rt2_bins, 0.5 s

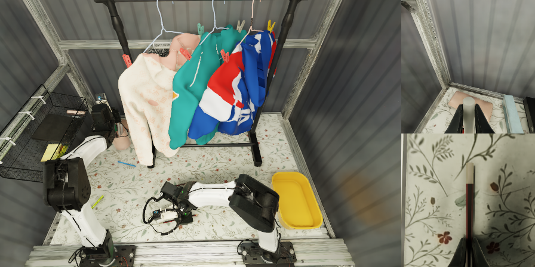R 133 39 14, -6 24 -97, 98 20 -1, 8. L 569 380 245, 91 32 -24, 32 -95 -6, 12. Camera -125 -58 889, 64 0 -77, -2 -100 -1

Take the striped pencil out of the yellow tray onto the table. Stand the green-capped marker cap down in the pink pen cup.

0 128 128 128 128 128 128 255 118 127 93 128 128 127 255
